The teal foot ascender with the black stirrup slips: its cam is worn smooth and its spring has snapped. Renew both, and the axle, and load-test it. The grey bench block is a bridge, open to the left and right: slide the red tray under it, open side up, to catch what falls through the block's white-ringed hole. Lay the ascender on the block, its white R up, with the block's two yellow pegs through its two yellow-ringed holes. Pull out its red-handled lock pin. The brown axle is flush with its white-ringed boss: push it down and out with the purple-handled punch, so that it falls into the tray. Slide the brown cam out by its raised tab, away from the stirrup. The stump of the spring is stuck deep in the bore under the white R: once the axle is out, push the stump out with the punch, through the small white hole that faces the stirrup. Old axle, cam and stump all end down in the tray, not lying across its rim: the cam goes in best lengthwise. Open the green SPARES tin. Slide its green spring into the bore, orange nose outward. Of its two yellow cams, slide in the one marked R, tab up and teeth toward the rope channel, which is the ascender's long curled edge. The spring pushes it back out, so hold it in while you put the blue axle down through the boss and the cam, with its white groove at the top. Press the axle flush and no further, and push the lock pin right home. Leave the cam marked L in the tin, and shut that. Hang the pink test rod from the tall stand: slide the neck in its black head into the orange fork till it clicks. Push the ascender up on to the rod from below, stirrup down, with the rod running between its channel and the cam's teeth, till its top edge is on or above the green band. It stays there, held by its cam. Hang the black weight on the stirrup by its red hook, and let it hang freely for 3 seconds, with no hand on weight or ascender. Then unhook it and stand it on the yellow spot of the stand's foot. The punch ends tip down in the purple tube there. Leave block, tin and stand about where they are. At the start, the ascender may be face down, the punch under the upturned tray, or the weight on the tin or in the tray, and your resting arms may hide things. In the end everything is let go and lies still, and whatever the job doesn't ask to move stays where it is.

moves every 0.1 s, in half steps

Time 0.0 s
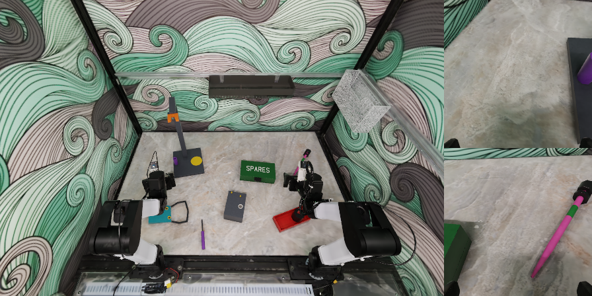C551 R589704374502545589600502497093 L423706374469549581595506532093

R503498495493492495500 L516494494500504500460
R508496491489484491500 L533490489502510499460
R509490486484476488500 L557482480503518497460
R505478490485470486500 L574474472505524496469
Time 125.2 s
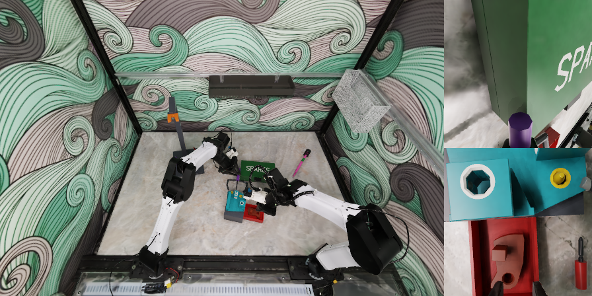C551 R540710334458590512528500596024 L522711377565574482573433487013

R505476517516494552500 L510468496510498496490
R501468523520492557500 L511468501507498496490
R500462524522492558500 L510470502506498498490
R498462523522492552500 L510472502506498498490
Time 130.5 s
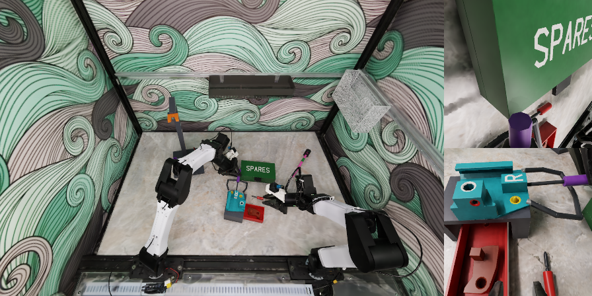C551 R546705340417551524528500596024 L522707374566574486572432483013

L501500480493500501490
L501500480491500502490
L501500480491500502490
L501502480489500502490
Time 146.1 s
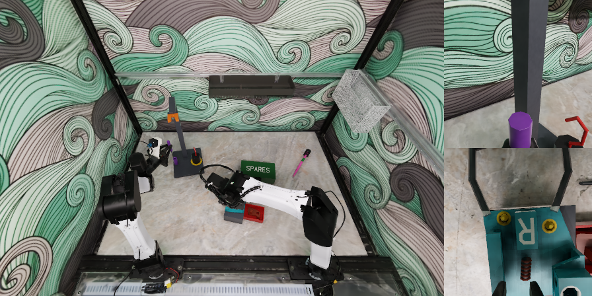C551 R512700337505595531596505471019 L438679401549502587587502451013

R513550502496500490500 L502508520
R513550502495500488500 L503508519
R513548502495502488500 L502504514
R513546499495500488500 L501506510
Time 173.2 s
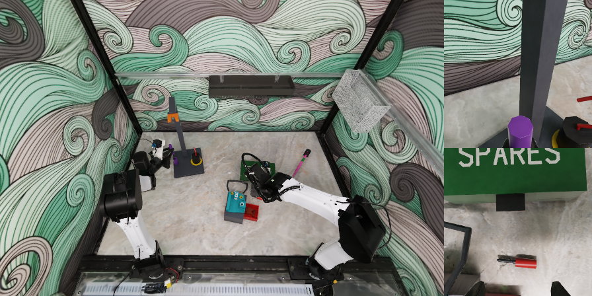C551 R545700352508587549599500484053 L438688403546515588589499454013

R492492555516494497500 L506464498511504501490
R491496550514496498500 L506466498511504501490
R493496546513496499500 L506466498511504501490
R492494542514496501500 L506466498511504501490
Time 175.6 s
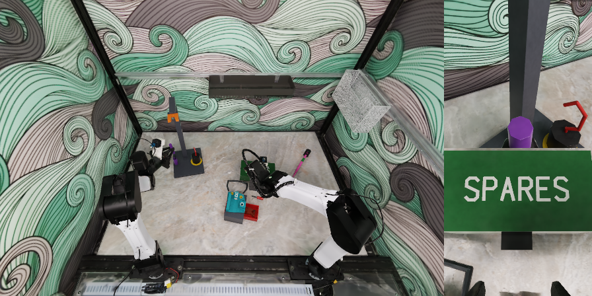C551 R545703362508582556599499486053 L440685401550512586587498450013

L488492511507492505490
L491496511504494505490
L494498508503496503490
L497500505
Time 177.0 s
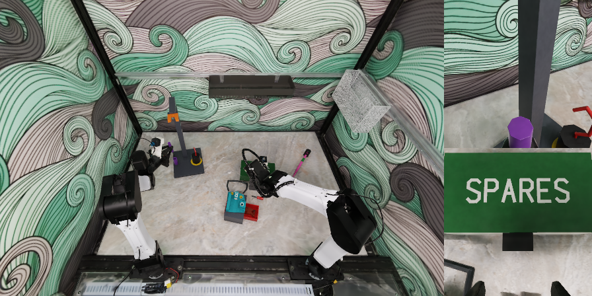C551 R544702362508582556599500486053 L438684403547511588588501453013

hold
L502504499
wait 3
R501514507 L502504499
R503526516 L502506499
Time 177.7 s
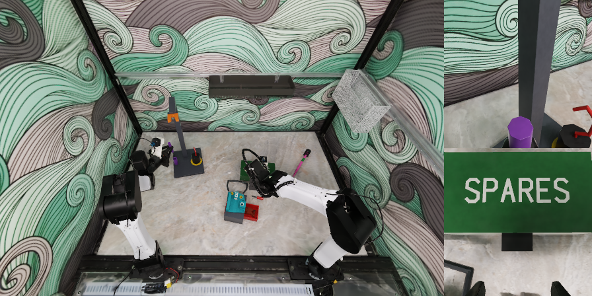C551 R545703363509583556599499486053 L438684403547511588588501453013

R502538527 L502508499
R499540530 L502508499
R495536528 L500506497
R493530522503496503500 L500504497
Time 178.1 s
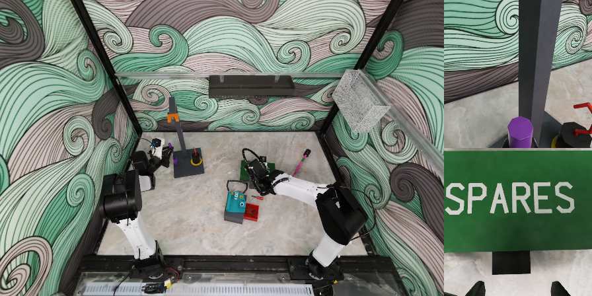C551 R546709367511583555599497484053 L438685403547511588588500453013

R492526518501496504500 L500504497
R493524514501496504500 L500506497
R492522512501496504500 L500508497
R492516507501496504500 L500506497
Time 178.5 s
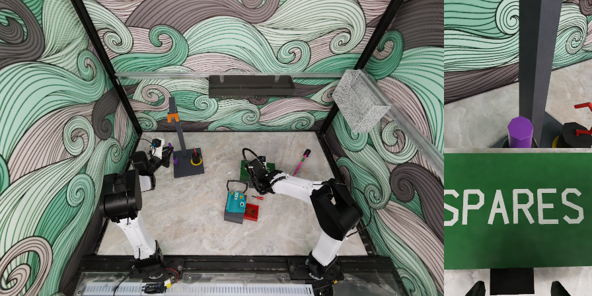C551 R546712370511582556599497485053 L438686403547511588588501453013

R492518507501496504500 L499508496
R494518505500496506500 L499510496
R495520504 L500512494
R494518500 L500514494
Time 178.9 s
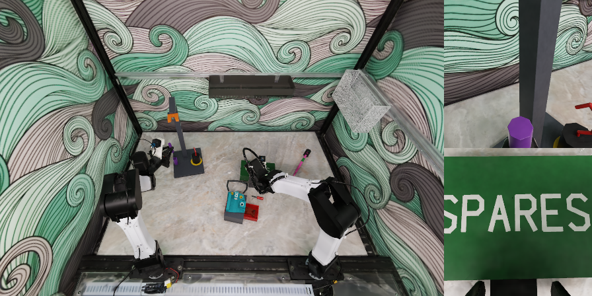C551 R546713371510582556599498485053 L438685403547510588588502453013

R495514497 L500516494
R493512495 L500516494
R495512494 L499516493
R495512494 L501516492
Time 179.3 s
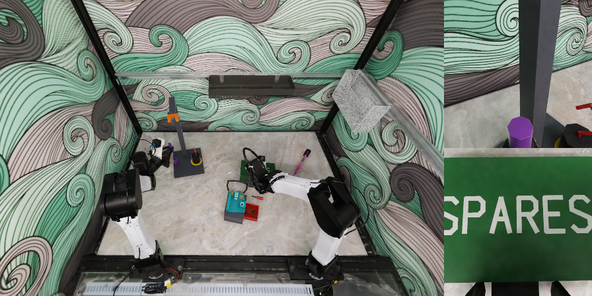C551 R546713371509582556599499485053 L438685403547509588588502453013

R495512494 L501516492
R498512494 L501516492
R499512493 L499516493
R500508494 L500516494
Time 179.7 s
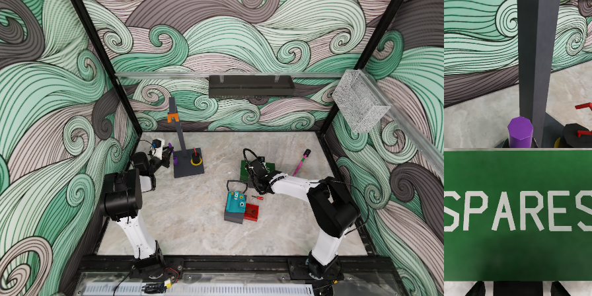C551 R545715371508582556599500486053 L438685403547509588588503453013

R500504497 L500516494
L499516496
L499516496493500498490
L500514497493500498490
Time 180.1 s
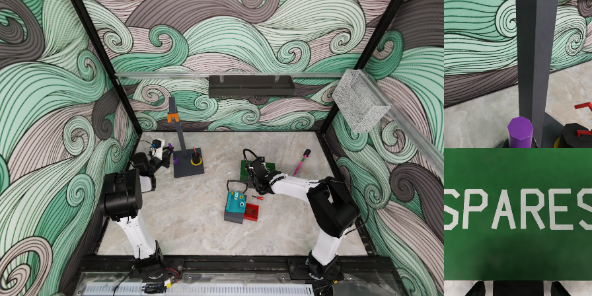C551 R545715371508583556599500486053 L438685403547509588588503453013

L500514497493500498490
L500514497493500498490
L500514497493500498490
L500514497493500498490
L500514497494500500490
L500514497494500500490
L502514499494500500490
L502514499493500498490
L500512497493500498490
R502500499502500499495 L500512497493500498490
R502500499502500499495 L500512497493500498490
R501498502502500499495 L502512499
R501494504502500499495 L502510499
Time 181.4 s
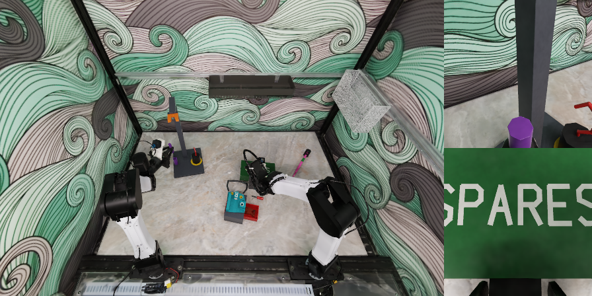C551 R546716370508583555599499487046 L438685403547509588588503453013

R500494506502500499495 L500510497
R498494504502500499495 L500510497
R498494504503500500495 L499510498
R500494506503502500495 L500510497
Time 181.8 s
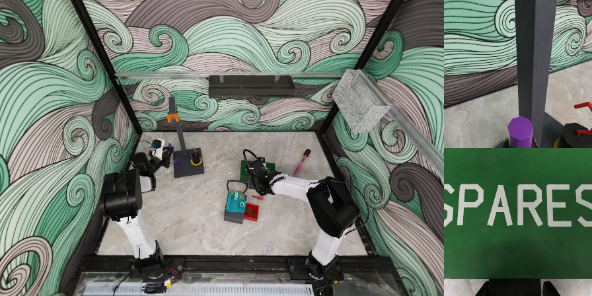C551 R546715370508583555599499487039 L438685403547509588588503453013

R500494506501502502495 L500510497
R498496504501502502495 L502510499
R500496503500500500495 L502510499
R500496503500502500495 L500510497
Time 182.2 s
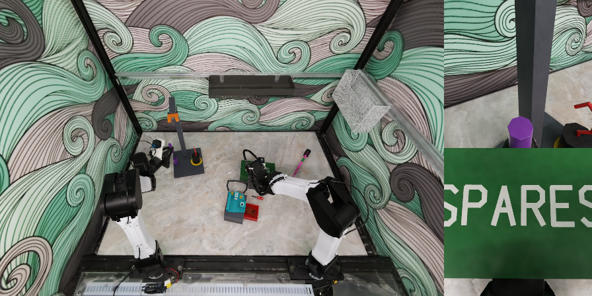C551 R545715370508583556599500487034 L438685403547509588588503453013

R501496502500502500495 L499510498
R501496502500502500495 L499510498
R501496502500500500508 L502510499
L502510499
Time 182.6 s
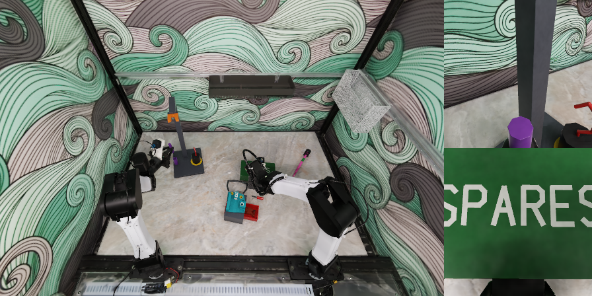C551 R545715370508583556599499487034 L438685403547509588588503453013

R500496503 L500510497
L499510498
L499510498
L500510497
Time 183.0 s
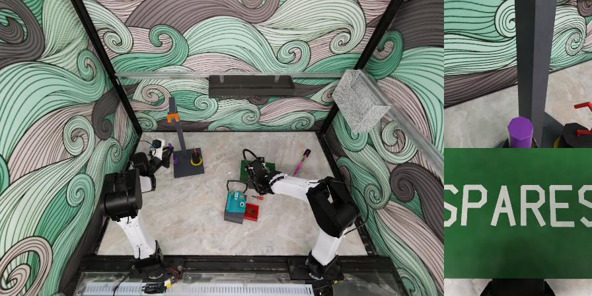C551 R545715370508583555599499487034 L438685403547509588588503453013

L502510499
L502510499
L500510497
L499510498
L499510498
L500510497
L500510497
L500510497
R500486503 L502508499
R501474504 L504506499
R501460507 L506502500
R502448509 L504500502
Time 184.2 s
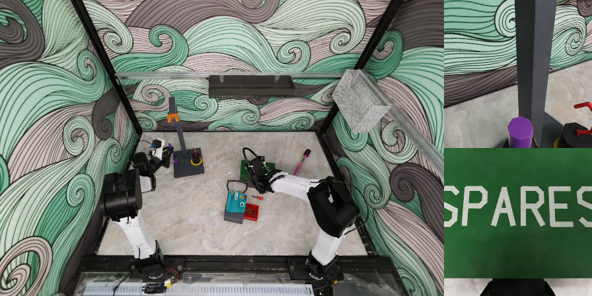C551 R545714371508584554599499487034 L439686403547509588588503453013

R502440514 L504496502
R503434519506500500500 L504492505
R504432526507500502500 L504484505
R504432529507500502500 L504478505
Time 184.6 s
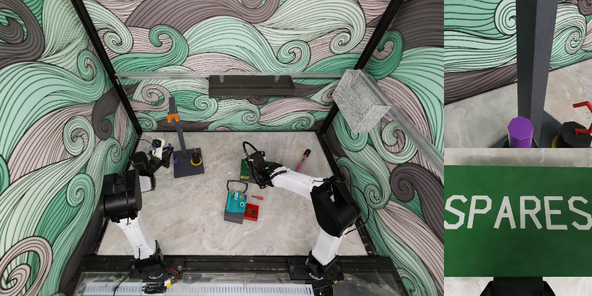C551 R546707374509584553599497487034 L438686402547511588588501453013

R505434533508500503500 L504474505
R505438536507500505500 L505468506
R505450536 L509456508511504501490
R505458536 L510454505513504499490
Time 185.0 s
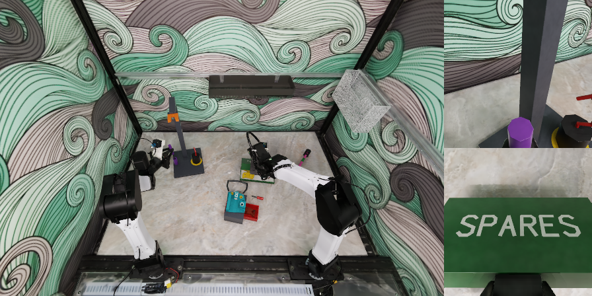C551 R547699380508583556599500486034 L438688403546516588589498454013

R503470534 L510452505514504501490
R503476537 L510452505514504501490
R502480536 L507454502514504501490
R502484533 L506454500513504502490
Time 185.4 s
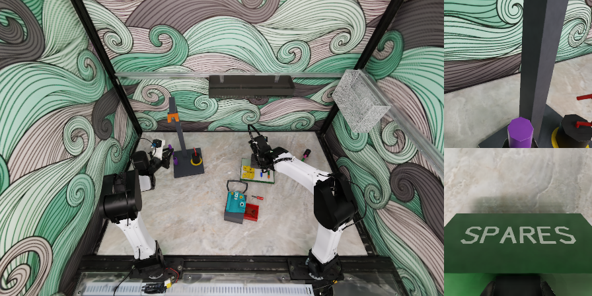C551 R548696386508583555599500486034 L438688403546516587589498454013

R500490521 L506456498511504504490
R498494513 L505458496508504503490
R498496510 L505462496510502502490
R499496508 L503464497510502502490
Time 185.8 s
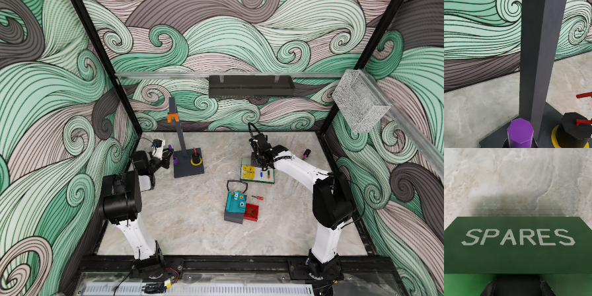C551 R548695387508584554599500486034 L438688402545518587589499454013

R498496510 L504464499511504501490
R498496510 L504466499511504501490
R500492521 L504466499511504501490
R502488533 L504466499511504501490
R504488547 L504466499511504501490
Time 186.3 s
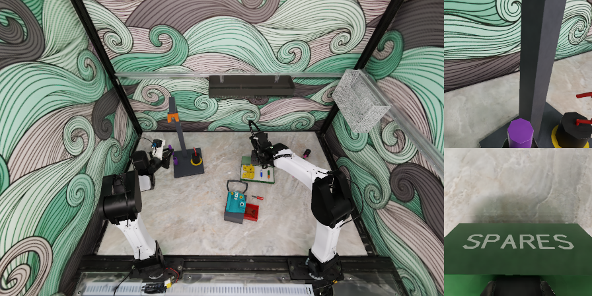C551 R548694390508583555599500487034 L438688402545518587589499454013

R505490554 L504466499511504501490
R505496554 L504466499511504501490
R504502553 L504466499511504501490
R502506533 L504468499511502501490
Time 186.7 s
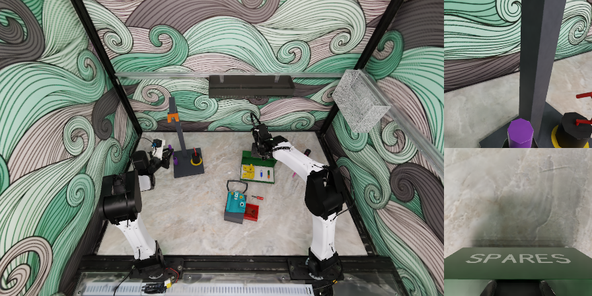C551 R550693400508582556599500486034 L438688402545518587589499454013

R501508528 L504470499511504501490
R500510524 L503474500510502499490
R501510526 L501482502508502501490
R500512524 L503484503507502499490
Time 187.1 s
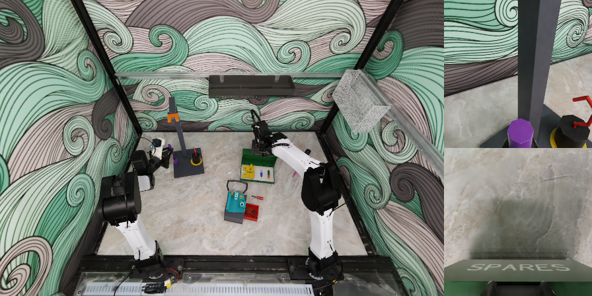C551 R550693404508582556599500486034 L438686401547516587588500453013

R500512518 L503486503506500500490
R500514518 L498490507
R499514517 L491490511507494505490
R499514517 L489490512507492505490
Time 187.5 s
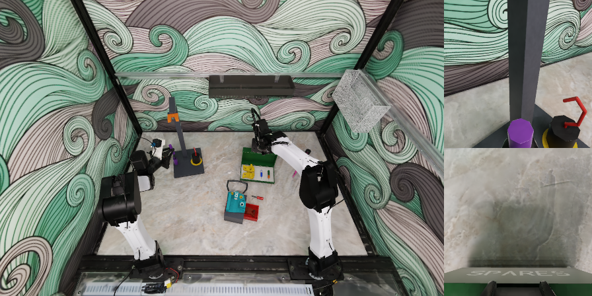C551 R551694407508582556599500487034 L440685401550515585587498450013

R499514517 L491490511507492505490
R499512514 L491492511505492503490
R498510507 L491494508504494505490
R497508503 L492498507
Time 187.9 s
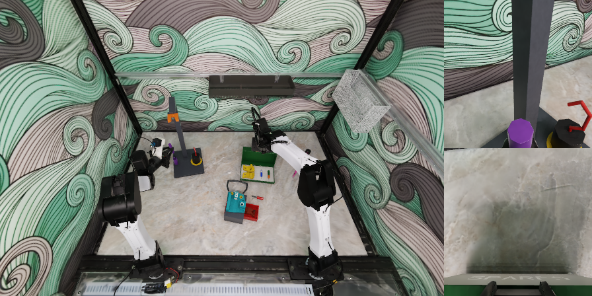C551 R551695409508582556599500487034 L439685401547514587588500452013

R497508500 L494498505
R497508500 L497498503
R497508500
R497508500
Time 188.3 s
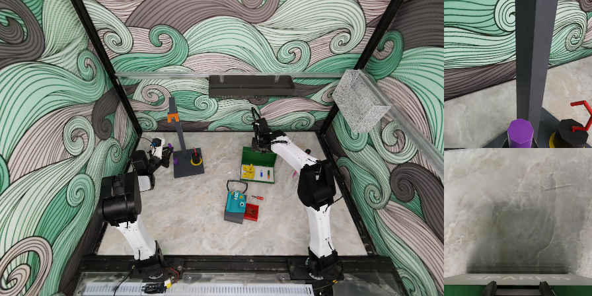C551 R551695409508582556599500487034 L439685402546514587588501453013

R497508500
R497508500
R497508500
R497508500
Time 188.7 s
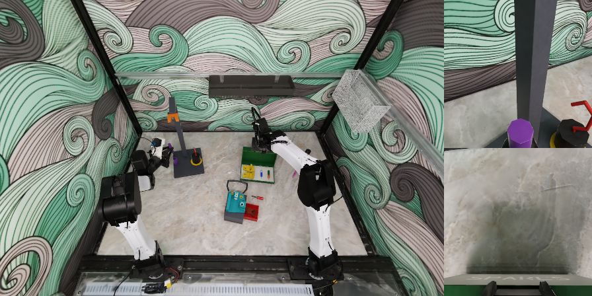C551 R551695409508582556599500487034 L439684402546514587588502453013

R497506500
R496506498
R497506497
R497506497
R497506497499500498519 L501500502497502500490
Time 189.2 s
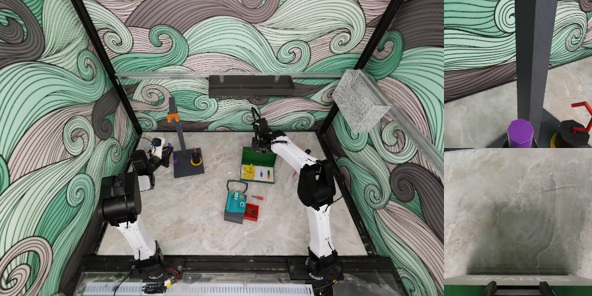C551 R551695410508582556599500487038 L439684402546514588588502453013

R497506497499500498519 L504498505493502501490
R496490495499500498511 L504496505489502502490
R494472490 L504498505484502503490
R494454487 L504502502484502503490
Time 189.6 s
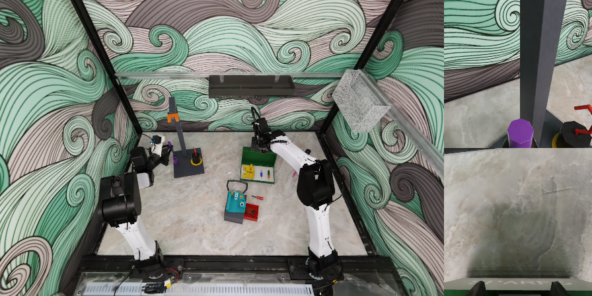C551 R551694411508582557599500487052 L438683404547517587588501453013

R495442483 L504508502486500502490
R498450480 L506516498487500503490
R502462477 L506518498489500502490
R502480475493500498500 L504510499493500501490
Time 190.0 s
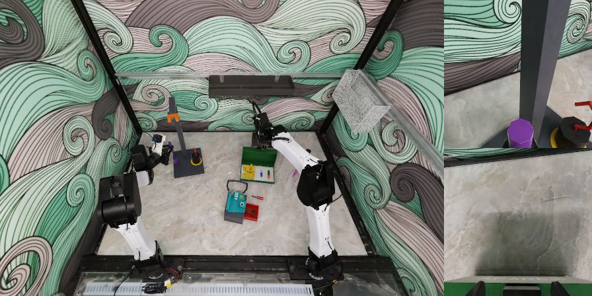C551 R550688411507581558599501487052 L438684404547522585588500452013

R502486477 L503504500
R500486482
R498484483 L503502497
R495482467 L503502497
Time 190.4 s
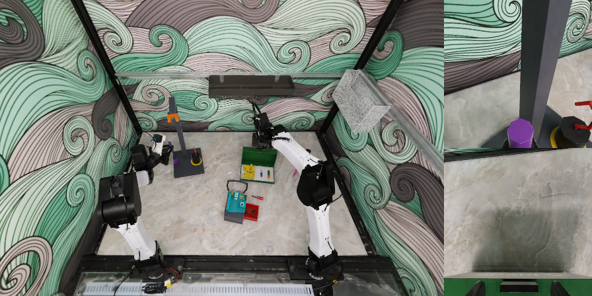C551 R551688410508582556599500487052 L438685404547523585588499452013

R493482450
R490482421
R486474406
R484460415510504505500
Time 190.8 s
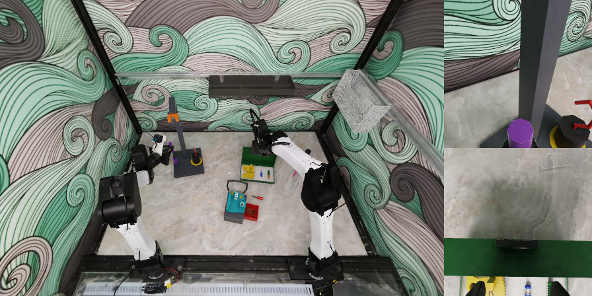C551 R550691399509585551599497489052 L439685404547524585588499452013

R491478429517504504500
R498506438518506503500
R504534438517506501500
R500518463517506504500
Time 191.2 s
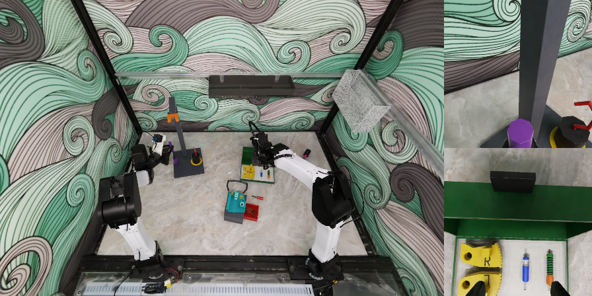C551 R550697386510584553599496489052 L439684404546523585588499452013

R498512470519506507500
R498504473522506507500
R500510463521504506500
R498508470520504504500
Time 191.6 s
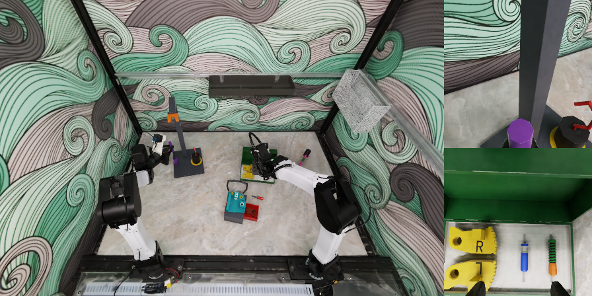C551 R550703380509582556599496489052 L439684404546523585588499452013

R497504484518504505495
R499502496517506504495
R502500499514504504495
R500500497512504505495
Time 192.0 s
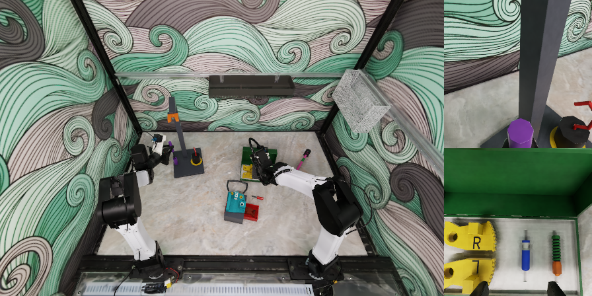C551 R550707380509580560599498488046 L439684404546523585588499452013

R500502494511504504495
R502498493508504503495
R503498497507504502495
R504498502507504502495
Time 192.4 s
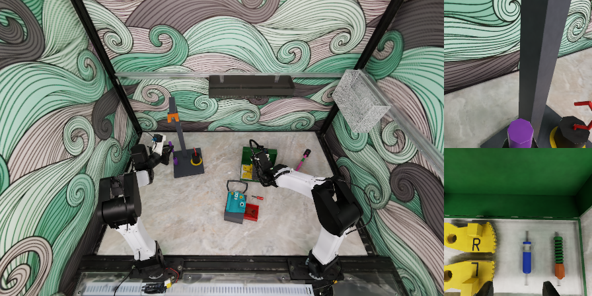C551 R550708380508578562599499488039 L439684404546523585588499452013

R507504505506504500495
R508506501503504500495
R510510496
R508510493
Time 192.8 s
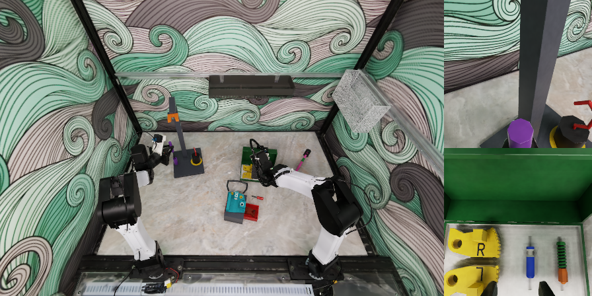C551 R549707381507577563599500488033 L439685404547524585588499452013

R509512492
R509512492
R509512492
R509510492
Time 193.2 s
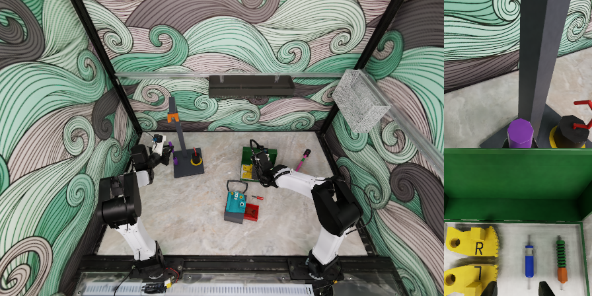C551 R550708380508577563599500488033 L439685404547524585588499452013

R506506495
R504502499
hold
hold
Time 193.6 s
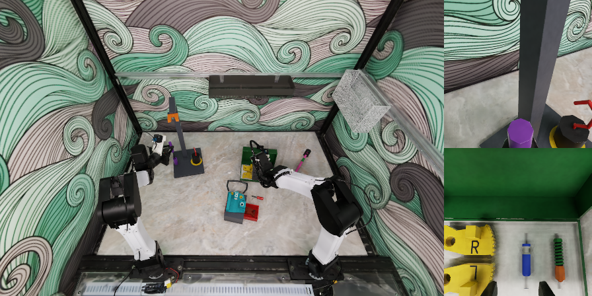C551 R550708380509577563599499487033 L439685404547524585588499452013

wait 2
L500502500
L498504501
L498508501
L498512501
L498516501
L497518503
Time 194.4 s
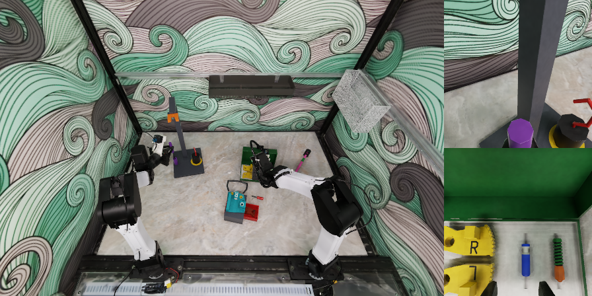C551 R550708380509577563599500487033 L439685403547524585588499452013

L495518504
L495522504
L495522504
L495524504
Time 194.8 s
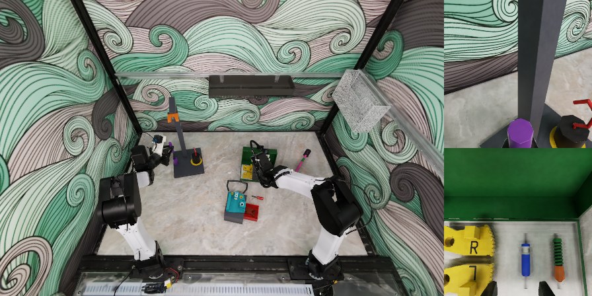C551 R550708380509577563599500487033 L439685403546523586588500452013

L495524504
L495524504
L495524504
L497520503
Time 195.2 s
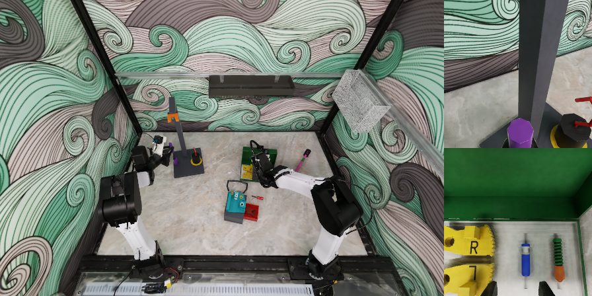C551 R550708380509577563599500487033 L439686404547523585588500452013

L497512503
L497512503
L497512503
L497512503
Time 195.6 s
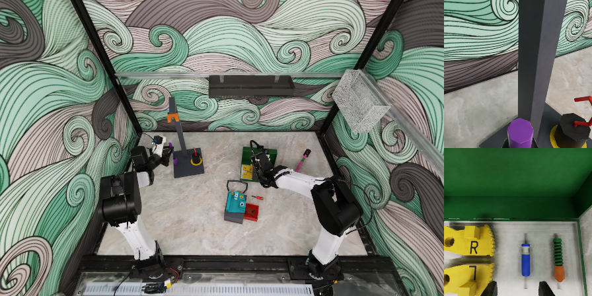C551 R550708380509577563599500487033 L439686403548522585587500451013

L497512503
L497512503
L497512503
L497512503
L497512503
L497512503
L496512501
L496514501496496501490
L496514498496496501490
L496516498496496501490
L496516495
L496518495
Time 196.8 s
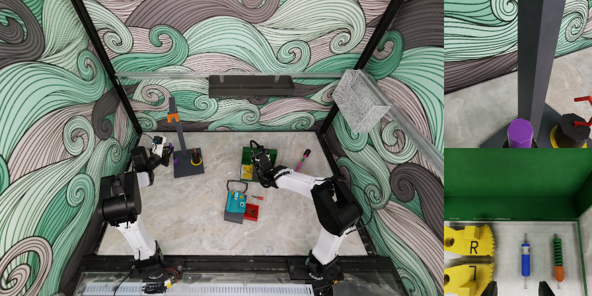C551 R550708380509577563599500487033 L439686403548521585587500451013

L496518495494496500490
L496518495494496500490
L497518497493496501490
L496518498493496501490
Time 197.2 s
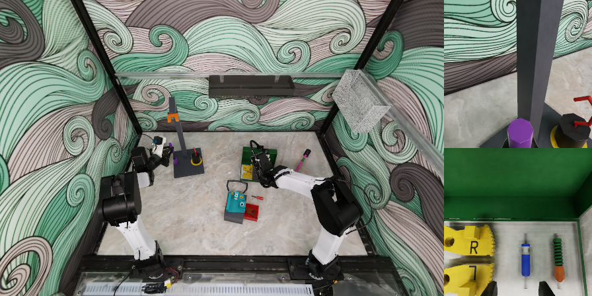C551 R550708380509577563599500487033 L439686403548521585587501451013

L496518498493496501490
L496516498493496501490
L496518498493496501490
L496516498493498501490
L496516498493498501490
L496516498493498501490
L496516498493498501490
L496516498493498501490
L496516498493498501490
L496514498493498501490
L495514497493498501490
L493512498492498499490
L493512498494498500490
L493510498494498500490
L493508498493498501490
L493504498
L497486497
